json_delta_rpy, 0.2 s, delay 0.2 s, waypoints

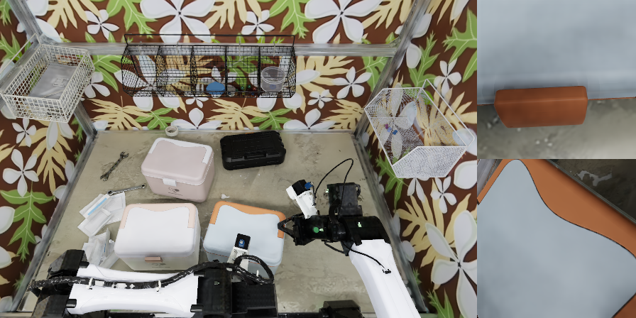R 214 -172 194, 31 72 -62, 49 -68 -55, 0. L 102 -57 153, 54 -14 -83, -26 -97 -1, 70. Camera -106 -59 876, 63 0 -78, 0 -100 0

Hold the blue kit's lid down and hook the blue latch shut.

{"right": {"position": {"x": -1.7, "y": 4.4, "z": 0.1}, "rotation": {"roll": 2.0, "pitch": 0.3, "yaw": 1.4}}, "left": {"position": {"x": 23.4, "y": -4.5, "z": -6.6}, "rotation": {"roll": -0.7, "pitch": 0.1, "yaw": 2.7}}}
